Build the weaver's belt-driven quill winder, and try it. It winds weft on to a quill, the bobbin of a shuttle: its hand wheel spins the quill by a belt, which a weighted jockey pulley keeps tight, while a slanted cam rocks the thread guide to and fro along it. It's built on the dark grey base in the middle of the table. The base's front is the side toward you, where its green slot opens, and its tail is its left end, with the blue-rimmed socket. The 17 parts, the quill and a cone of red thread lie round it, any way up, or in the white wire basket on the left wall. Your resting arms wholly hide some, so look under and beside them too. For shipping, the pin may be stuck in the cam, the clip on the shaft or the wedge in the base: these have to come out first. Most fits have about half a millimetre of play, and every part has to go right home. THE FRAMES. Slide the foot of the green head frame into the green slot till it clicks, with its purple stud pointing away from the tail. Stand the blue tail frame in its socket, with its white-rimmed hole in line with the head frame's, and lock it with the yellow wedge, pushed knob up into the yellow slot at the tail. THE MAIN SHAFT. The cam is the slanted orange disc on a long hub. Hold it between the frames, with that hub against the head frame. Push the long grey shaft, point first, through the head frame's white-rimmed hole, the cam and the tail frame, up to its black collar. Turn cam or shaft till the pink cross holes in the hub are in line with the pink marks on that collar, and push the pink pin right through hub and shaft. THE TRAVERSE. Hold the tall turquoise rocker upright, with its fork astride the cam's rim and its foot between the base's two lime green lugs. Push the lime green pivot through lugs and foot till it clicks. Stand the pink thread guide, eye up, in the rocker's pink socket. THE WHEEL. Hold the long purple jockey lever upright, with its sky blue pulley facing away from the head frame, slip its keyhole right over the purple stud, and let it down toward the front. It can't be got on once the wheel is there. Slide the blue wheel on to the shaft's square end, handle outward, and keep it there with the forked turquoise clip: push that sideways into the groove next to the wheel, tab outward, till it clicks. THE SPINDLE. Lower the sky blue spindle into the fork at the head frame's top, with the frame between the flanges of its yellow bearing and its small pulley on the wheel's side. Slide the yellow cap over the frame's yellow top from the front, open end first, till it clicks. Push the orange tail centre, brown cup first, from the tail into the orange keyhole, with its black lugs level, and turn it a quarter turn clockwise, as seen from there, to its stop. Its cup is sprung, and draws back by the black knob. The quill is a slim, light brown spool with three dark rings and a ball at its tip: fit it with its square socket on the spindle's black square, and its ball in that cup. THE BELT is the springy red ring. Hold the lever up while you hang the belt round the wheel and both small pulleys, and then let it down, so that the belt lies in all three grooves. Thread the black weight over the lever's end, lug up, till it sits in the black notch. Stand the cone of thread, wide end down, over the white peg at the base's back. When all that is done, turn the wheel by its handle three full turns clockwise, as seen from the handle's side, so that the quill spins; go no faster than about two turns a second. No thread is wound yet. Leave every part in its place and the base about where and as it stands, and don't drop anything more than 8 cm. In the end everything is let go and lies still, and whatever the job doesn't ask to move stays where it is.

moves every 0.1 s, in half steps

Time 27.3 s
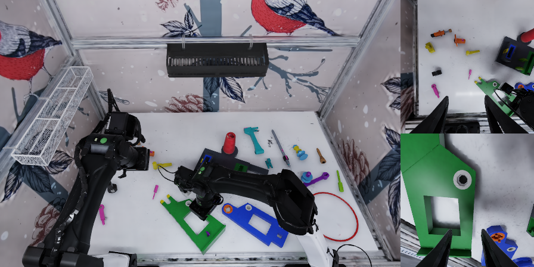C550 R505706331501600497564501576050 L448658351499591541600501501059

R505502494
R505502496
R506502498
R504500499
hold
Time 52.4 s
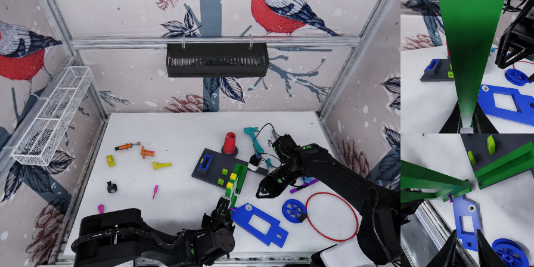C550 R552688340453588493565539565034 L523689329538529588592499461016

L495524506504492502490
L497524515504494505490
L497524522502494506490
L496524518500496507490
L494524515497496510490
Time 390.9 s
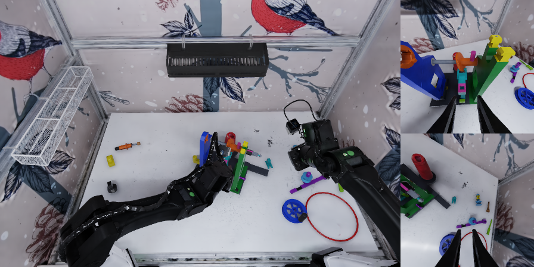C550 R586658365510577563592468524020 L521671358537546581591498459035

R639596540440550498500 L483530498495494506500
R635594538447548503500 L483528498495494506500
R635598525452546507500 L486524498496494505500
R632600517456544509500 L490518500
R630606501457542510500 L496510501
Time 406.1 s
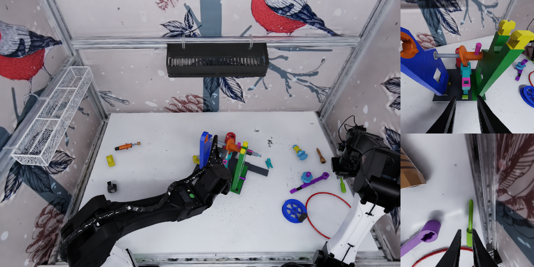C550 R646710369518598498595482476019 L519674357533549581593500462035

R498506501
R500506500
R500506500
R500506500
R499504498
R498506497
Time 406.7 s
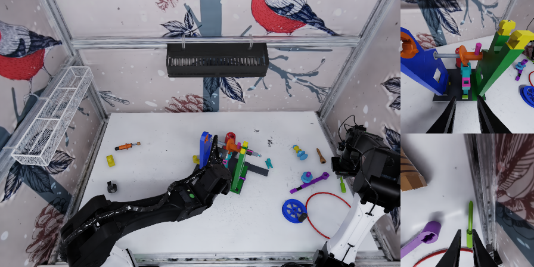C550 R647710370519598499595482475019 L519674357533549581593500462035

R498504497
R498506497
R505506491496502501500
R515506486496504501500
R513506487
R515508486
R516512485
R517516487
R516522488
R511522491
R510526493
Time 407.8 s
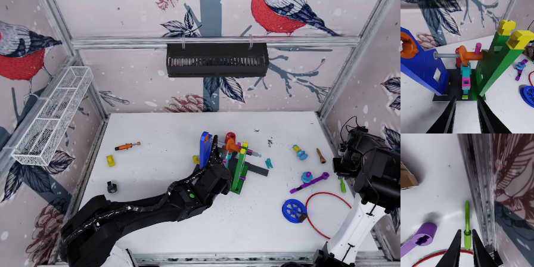C550 R648711369519598499595482474019 L519674357533549581593500462035

R510530493
R508530491
R508528491
R509526488494500502500
R509524488494500502500
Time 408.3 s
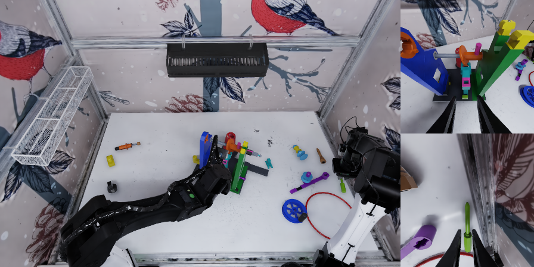C550 R648711369519598500595481474019 L519674357533549581593500462035

R509524488494500502500
R507522490494500502500
R505520491494500502500
R502514493
R500506497
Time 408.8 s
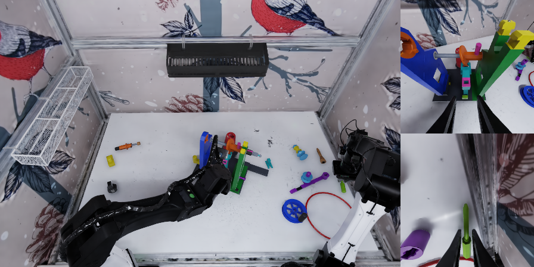C550 R649714368518598497595482474019 L519674357533549581593500462035

hold
hold
hold
R502502499500500500493
R502506499500500500493
R502506499
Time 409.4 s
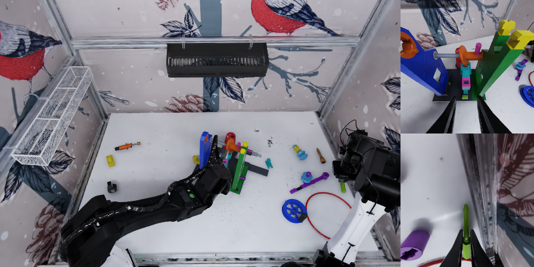C550 R649715368518598497595482474013 L519674357533549581593500462035

R502506499
R502504499
R502504499
R502504499500500500493
R500504500500500500493
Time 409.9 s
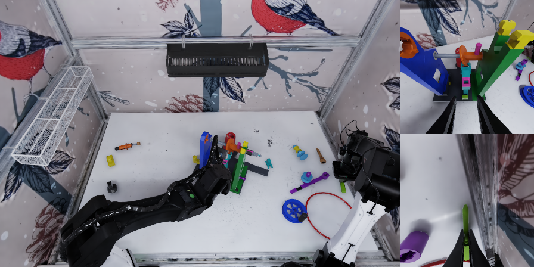C550 R649715368518598497595482474008 L519674357533549581593500462035

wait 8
R494486499
R488472501
R483452501
R482432499
R480418500
R479406506
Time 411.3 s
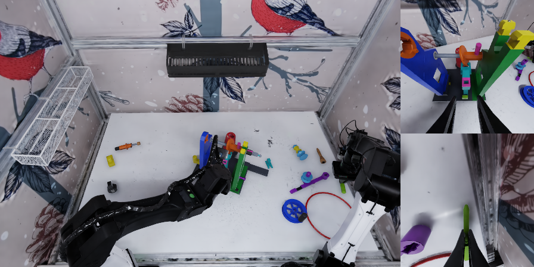C550 R648713367516598494595483475007 L519674357533549581593500462035

R486412511506500495500
R490426510509502495500
R493440508506502495500
R495448506506502495500
R496448508508500497500
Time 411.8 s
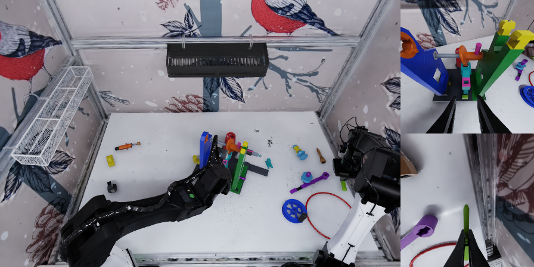C550 R647709366516598494595482475007 L519674357533549581593500462035

R497448512509500495500
R497452512509500495500
R499466511508500497500
R498486504
hold
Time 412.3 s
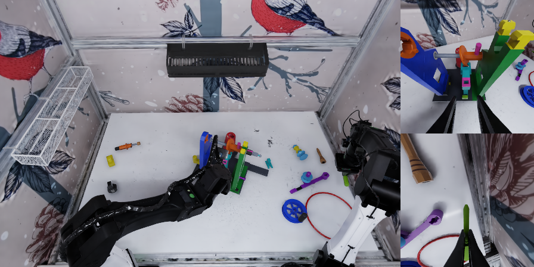C550 R646702368519598498595481474007 L519674357533549581593500462035

R500508497
R502508499
R502508499
R502508499
R502506499
R500506497
R500506497
R500506497
R500506497
R488500514504500499500 L490480503502504496489
R474492532512500499500 L478460501504506492489
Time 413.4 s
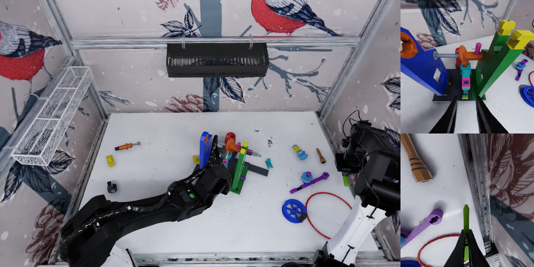C550 R646702368519598498595482474007 L519674357534549581592500462027

R449478559525500496500 L465422494508516484494
R429464585536498495500 L453390488513522477500
R405444603550498497500 L448362482524530472500
R393422613560500496500 L452354477531538471500
R379406615568502503500 L470358488543542474500
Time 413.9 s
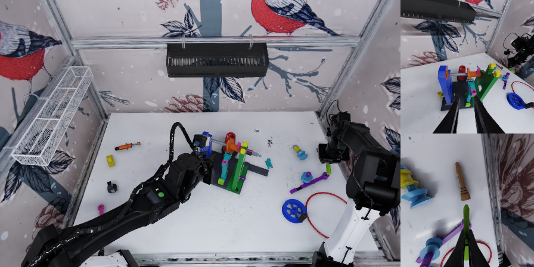C550 R630697383522596518595483474007 L507650357548530583588489453025

R373400613570502509500 L490352503556544475500
R366398601569500515500 L512368519564540478500
R361396592567500519500 L521380527568536483500
R356390578565498526500 L528404526560530487500
R351382572566496530500 L529422525551524491500
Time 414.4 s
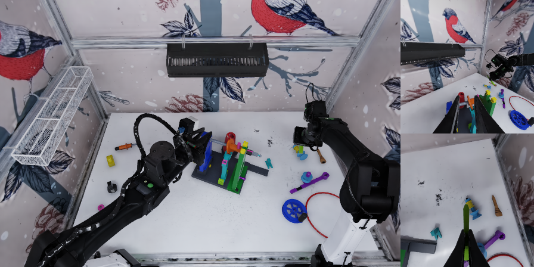C550 R602682398513585550597499475007 L506631365562497578578497438025

R349376556564494534500 L533432517540518492500
R347370544562492538500 L535436516531514494500
R346366530560490542500 L525438506524510495500
R346362520558490546500 L514448499519508495500
R348358506555488549500 L507462492513506497500
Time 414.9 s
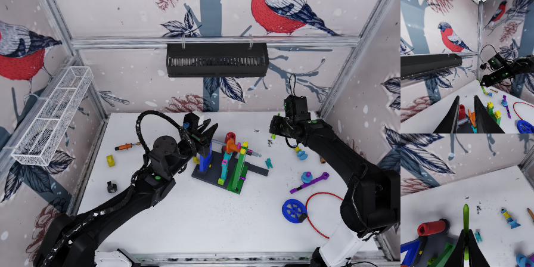C550 R572665403493568573596525486007 L510627369566487574575503434025

R348354496552486551500 L507470492510506497500
R353352479550482555500 L508474494509506498500
R356350467547480557500 L506474495509506498500
R362348452543478560500 L505478496506504498500
R367342441542476561500 L503486498
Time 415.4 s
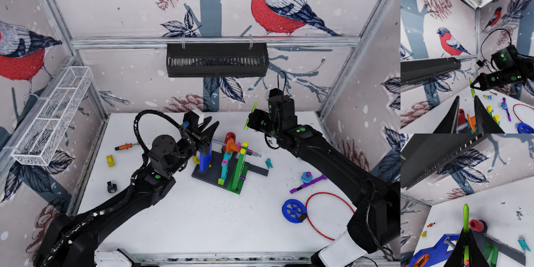C550 R543645397467545583585552506007 L511623368567484572574504433025

R378344433539476561500
R389348424535476562500
R408360427531476557500
R425372429527478552500
R446390443523482543500
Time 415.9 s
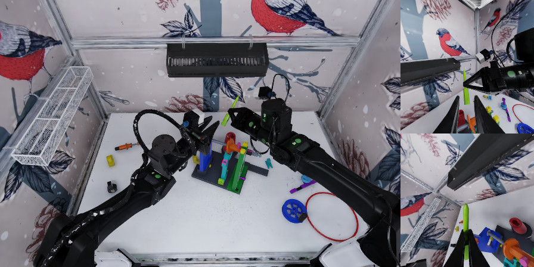C550 R523627384445522581566571524007 L511623368567483572573504432025

R459404450519484538500
R476424465516490528500
R487438477514494522500
R495448484515496516500
R497452487514496515500
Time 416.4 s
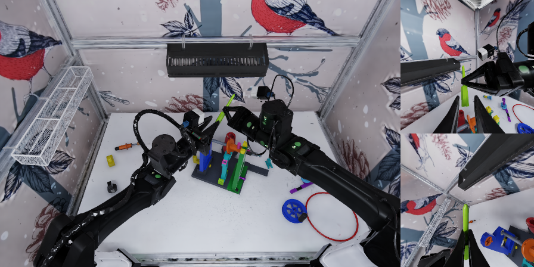C550 R519622380441516579558576528007 L511623368567483572573504432025

R497454487514496512500
R497452487514496512500
R499456488513496510500
R498466491510496510500
R498482497506498505500
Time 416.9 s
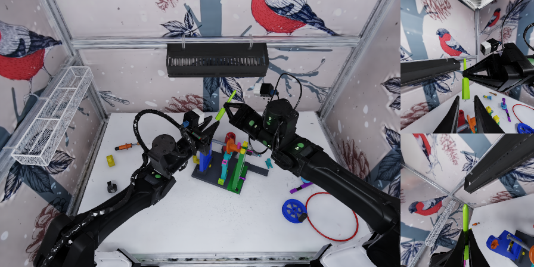C550 R519616379439508579553578533007 L511623368567483572573504432025

R497498500
R498506501
R498508501
R498508501
R498506501
R498506501
R500506503
R500506503
R500506503
R500506503
R500506503 L506498508
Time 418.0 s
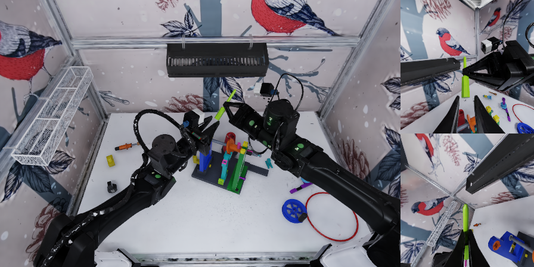C550 R519615378439507579553578534007 L512623368567484572573504432025

R500506503 L511496517497498500500
R500506503 L517496522
R500504503 L517498519
R500506503 L513500517
R500504503 L509502511
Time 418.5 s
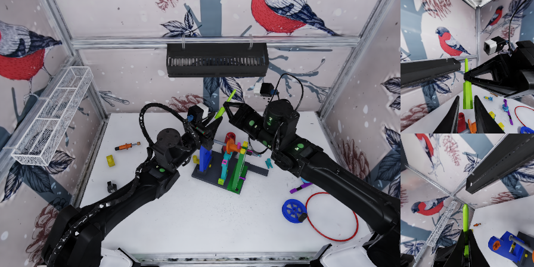C550 R519615378439507579553578534007 L514622372567484572574504432025

R500504503 L509500511
R500504503 L509498511
L513496513
L510498510
L508502504
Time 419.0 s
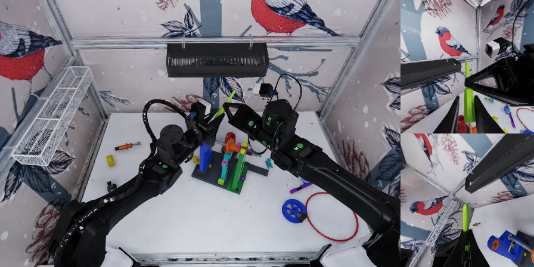C550 R519616379439508579553578534007 L516621375567484573574504433025

L506502501
L504502499
hold
L503502500499498498485
L503502500499498498484
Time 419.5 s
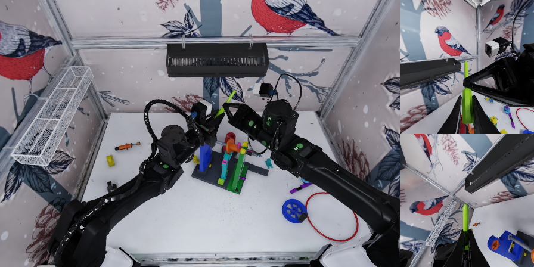C550 R519616379439508579553578534007 L516622375567485573574504433016

L500502500499498498492
R502496499 L497500502500498500495
R502496499 L497500502500498500495
L497500502500498500495
L497500502500498500505
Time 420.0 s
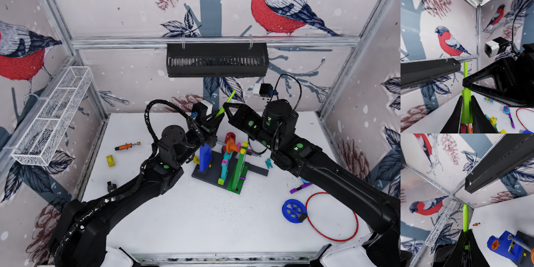C550 R519616379439508579553578534007 L516622375567485573574504433014

hold
hold
hold
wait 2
R502498499500500500520
R499498498500500500520
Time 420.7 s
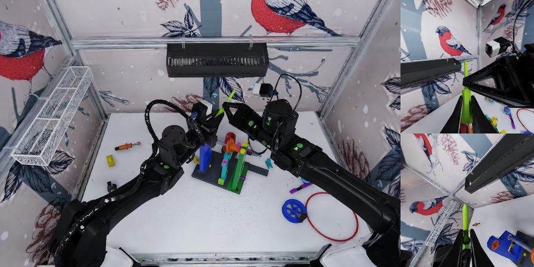C550 R519616379439508579553578534020 L516622375566485574575503434014

R499498498500500500512
R502498499 L505500496
R502496499 L505500496
R500498500 L505500496
hold
R500496500 L503500498
R500496500
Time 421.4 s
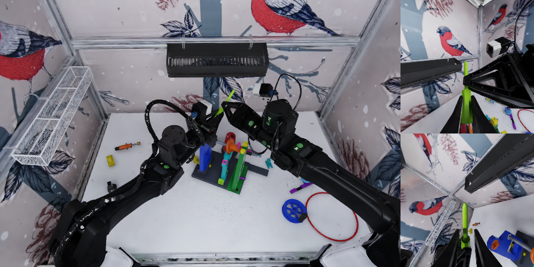C550 R519616379439508579554578534026 L516622375565484574575503434014

hold
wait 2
R511498484
R521496471
R534496456
R543500444
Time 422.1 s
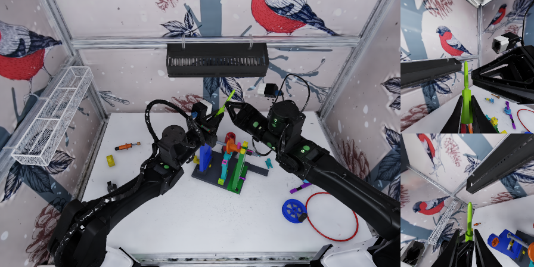C550 R522613375439506579553578535026 L516622375566485574575503434014

R541510448
R534520456
R519528475495500496500
R507534490494500495500
R500534497494500495500
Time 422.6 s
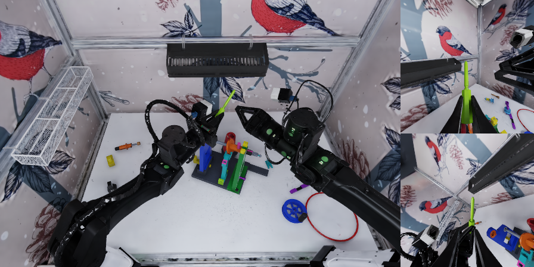C550 R527611368439504579551578536026 L516622375566485574575503434014

R500534500494500495500
R500532500494500495500
R500530500495500496500
R499522498
R499510498
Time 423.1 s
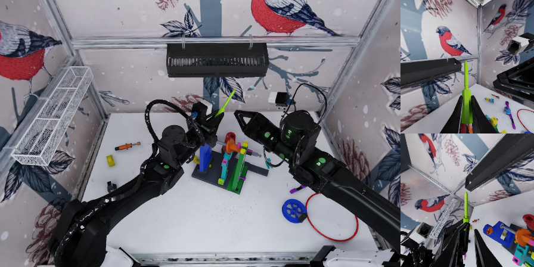C550 R527615368439508579553578534026 L516622375566485574575503434014

hold
R502494499
R500494497
R500496497
hold
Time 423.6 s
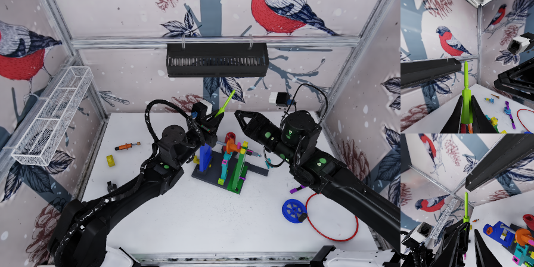C550 R527615368439507579553578534026 L516622375566485574575503434014

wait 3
R498498501 L502524499491496502500
L506548498484492505500
L507592492473484514500
L506632488460476520500
L494674479452466532500
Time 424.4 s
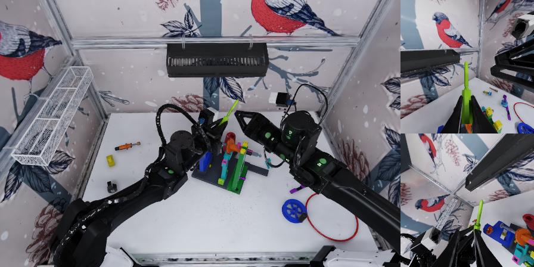C550 R527615368439508579553578534026 L520633372564497577577501436014

L478690471451460538500
L461682462457456543500
L446668459463456544500
L438636459473458541500
L434614460480462540500
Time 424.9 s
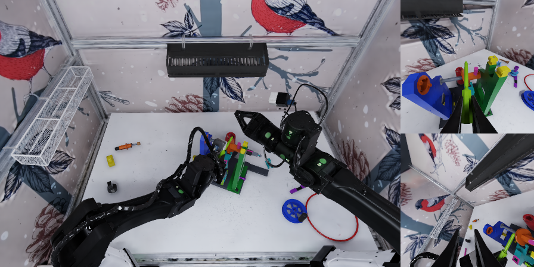C550 R527615368439507579553578534026 L518665363545533583586509450014

L435596462488466537500
L438586462491470535500
L445580461494474532500
L452578464496476531500
L462580464499480528500
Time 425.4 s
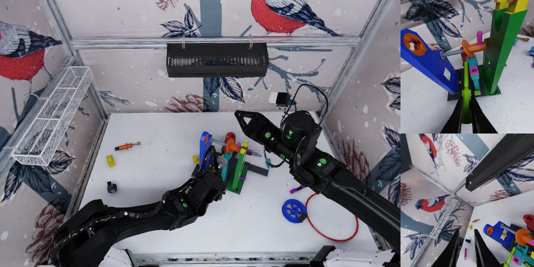C550 R527615368439507579553578534026 L512679355528544585588524458014

L469586466501482527500
L475592464502484526500
L479584466505486524500
L482576463510488520500
L482576461513488517500
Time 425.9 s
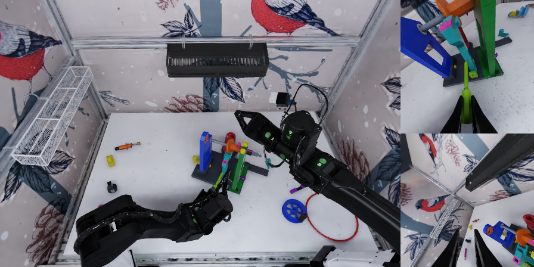C550 R527615368439507579553578534026 L512697347519549585583539459014

L480574457517488515500
L476572458519490515500
L475550477519490511500
L477530493518488507500
L482506519516488501500
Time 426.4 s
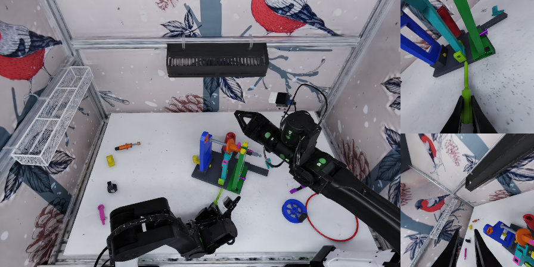C550 R527615368439507579553578534026 L512710339515546587577550461014

L484498532513488500500
L481480517510490500500
L474466499507492500500
L460444490498488494500
L441428495491482489500
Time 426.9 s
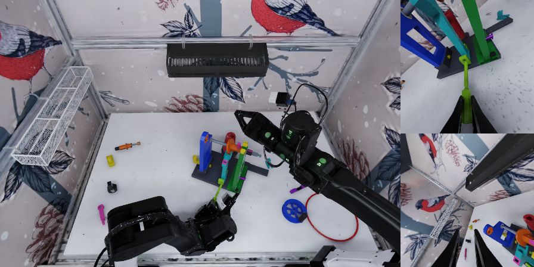C550 R527615368439507579553578534026 L511705341514544589580547464014

R492502506493506500510 L416422519476470478500
R487504513486510498510 L403436542460464470500
R473512518475518497505 L388446561449458466500
R467528520464526492500 L387456559444460463500
R461550518456536486500 L382460543442464467500
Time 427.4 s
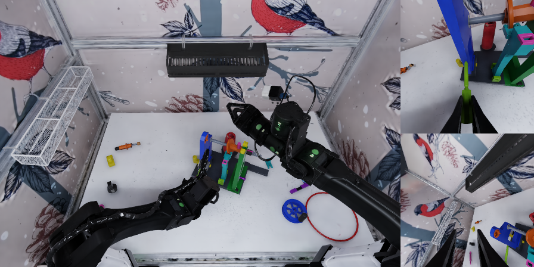C550 R521611370444512582553581525035 L495686355506559581596518480014

R461568515450544478500 L378460531442468471500
R468602504448552465500 L361442519446470479500
R478626494449556453500 L355434498446478486500
R500666480451554437500 L356434464445488494500
R518688474455550421500 L361438440444496500500
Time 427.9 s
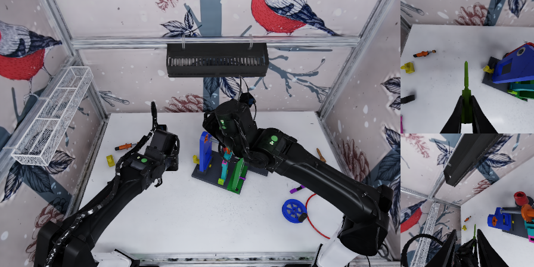C550 R507625370469542585568573489035 L467668365499577564600499502014

R544700469459540413500 L382452419447502503500
R560698464461530409500 L402460409451506502500
R576680457463522412500 L431476410458510502500
R581662455464516417500 L451486417464510502500
R581634461468512426500 L476500435473510501500
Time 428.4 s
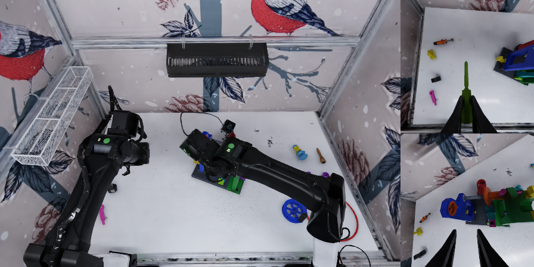C550 R511657365504567574589532466035 L449657356498588547600500505014

R581616468472510434500 L491506452481508502500
R575592480479508446500 L497510467488506501500
R567574492486504455500 L497506477491504502500
R555548496492504466500 L497504482496502501500
R546532497495502474500 L495502484
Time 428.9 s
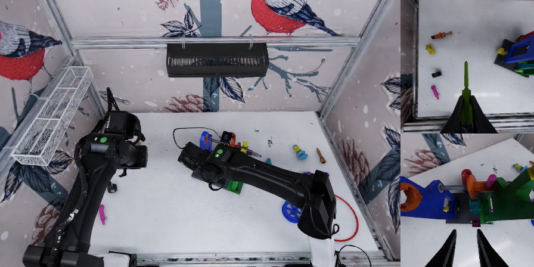C550 R517670362518572567592512462035 L448657353499591542600500502014

R538520496497502477500 L496502488
R536520495497502477500 L497500490
R535516496497502477500 L497502492
R535516496496502478500 L498504494
R531516494495500481500 L499506498
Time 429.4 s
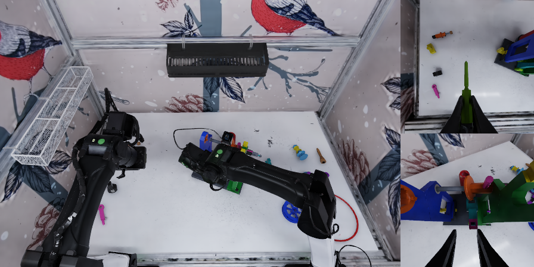C550 R519670362522571567592508461035 L448657351499591542600501501014

R524514495495500484500 L499508498
R515510496497500490500 L500506500
R506502498
hold
hold
